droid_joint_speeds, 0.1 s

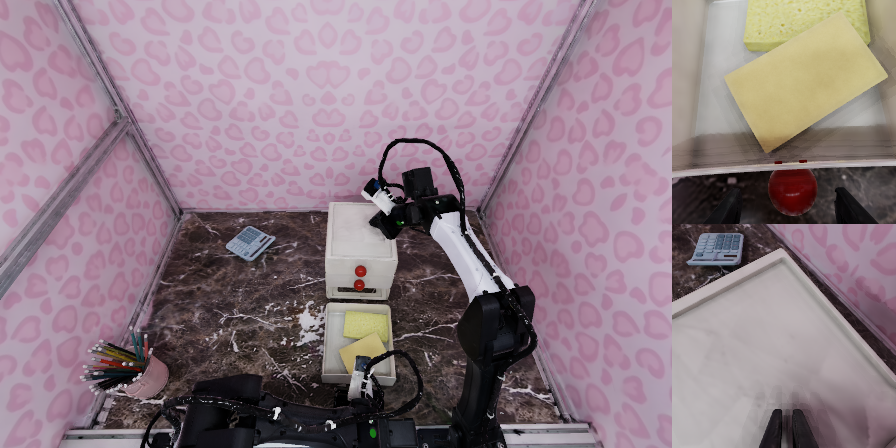R joints 13 113 112 -49 -25 -32, 489 -126 238, 46 55 -70, 79 -61 3, 8. L joints -90 114 76 -49 -42 -82, 113 -68 56, 66 -4 -75, -10 -99 -4, 58. Camera -78 -12 896, 65 -1 -76, -1 -100 0

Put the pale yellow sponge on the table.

[0.00, 0.00, 0.00, 0.00, 0.00, 0.00, 0.92, 0.13, -0.36, 0.09, -0.14, 0.38, 0.90, 0.26]
